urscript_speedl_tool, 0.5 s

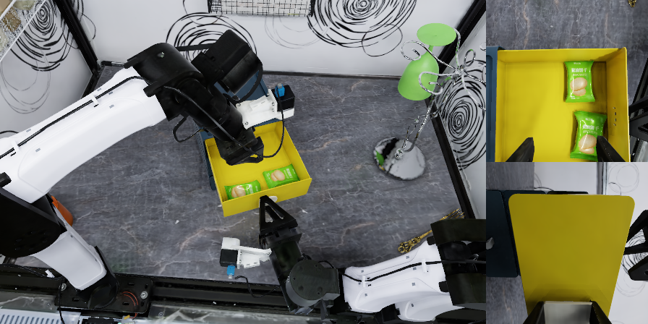R 45 572 268, -32 0 95, -1 -100 0, 36. L 18 487 352, 46 87 15, 30 0 -95, 55. Camera 763, 0 84 55, 100 0 0

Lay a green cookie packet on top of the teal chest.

speedl(in_tool([0.000, 0.000, 0.000, 0.00, 0.00, 0.00]), a=5) # right
rq_move(187) # right
speedl(in_tool([0.007, 0.038, 0.095, -0.05, -0.24, -0.08]), a=5) # left
rq_move(107) # left
